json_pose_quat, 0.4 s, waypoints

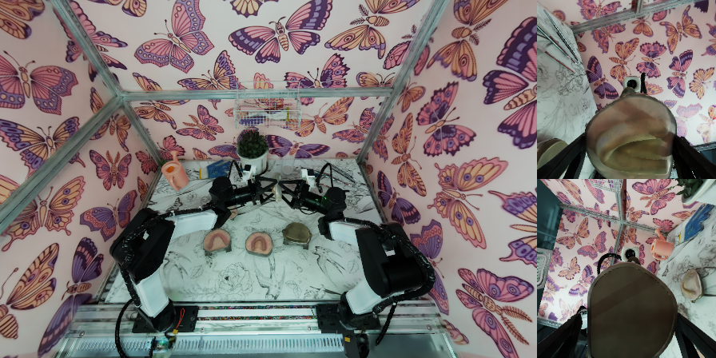R 364 -95 240, 41 91 10, 25 0 -97, 95. L 374 -66 238, 25 -97 6, -23 0 97, 88. Camera -49 -48 798, 64 0 -77, -1 -100 -1
{"right": {"position": [0.364, -0.095, 0.240], "rotation": [0.703, -0.667, 0.062, -0.240], "gripper": 0.095}, "left": {"position": [0.374, -0.066, 0.238], "rotation": [0.707, 0.686, 0.010, 0.173], "gripper": 0.088}}

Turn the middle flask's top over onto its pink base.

{"right": {"position": [0.364, -0.096, 0.238], "rotation": [0.702, -0.668, 0.066, -0.239], "gripper": 0.060}, "left": {"position": [0.373, -0.067, 0.240], "rotation": [0.709, 0.683, 0.007, 0.175], "gripper": 0.063}}
